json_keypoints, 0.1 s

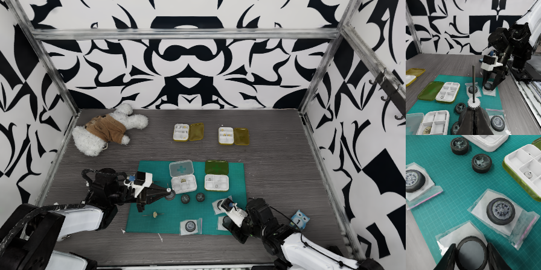R 179 -145 26, 42 56 -71, 80 -60 0, 34. L 227 66 167, 7 -99 -8, -100 -7 1, 1. Camera -109 -33 892, 62 -3 -79, -2 -100 2
{"right": {"points": [128.8, -211.7, 111.6, 157.5, -128.3, 25.9, 200.9, -160.8, 25.9]}, "left": {"points": [218.7, 185.1, 176.4, 217.1, 65.0, 167.3, 237.7, 66.5, 167.1]}}

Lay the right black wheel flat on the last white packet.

{"right": {"points": [125.3, -213.3, 108.2, 154.9, -131.4, 22.4, 193.4, -159.3, 22.1]}, "left": {"points": [218.7, 185.1, 176.3, 217.5, 65.1, 167.3, 237.4, 66.5, 167.1]}}
